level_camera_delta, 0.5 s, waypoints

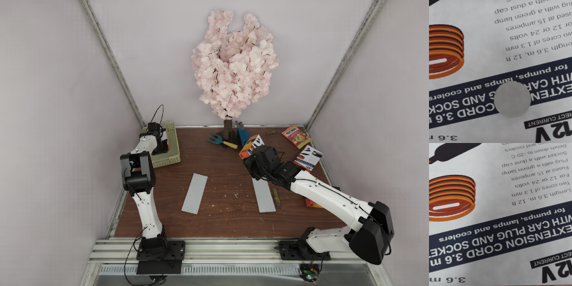R 136 674 436, -30 69 66, 53 69 -49, 39. L -337 821 625, -14 91 39, 96 3 27, 39. Camera 887, -2 77 64, 100 2 0

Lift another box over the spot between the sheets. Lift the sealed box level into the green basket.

R500500500500500500497 L502527504499501497498
